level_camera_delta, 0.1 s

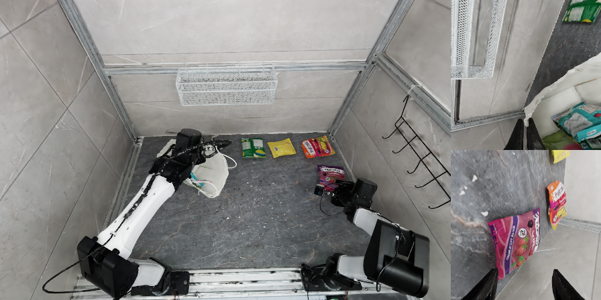R 480 808 458, 9 59 80, 11 -81 58, 57. L -114 573 510, 3 50 87, 33 81 -48, 3. Camera 903, -1 77 64, 100 1 0

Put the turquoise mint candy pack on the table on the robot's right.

R433491461483494526501 L500500500500500500497
